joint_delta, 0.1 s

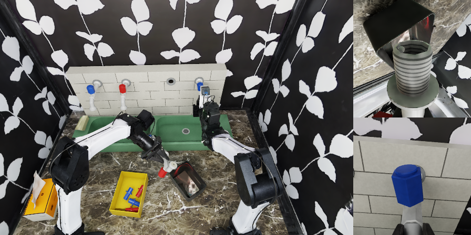R joints 17 98 62 34 13 -4, 516 -198 290, 100 4 -4, 4 -100 7, 21. L joints -34 116 95 -61 51 -52, 273 -30 162, -35 -70 -62, 39 -71 58, 18. Camera -143 -71 889, 67 -1 -74, -1 -100 0

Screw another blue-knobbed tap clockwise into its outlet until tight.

R495509503514497748479 L500500500500500500482
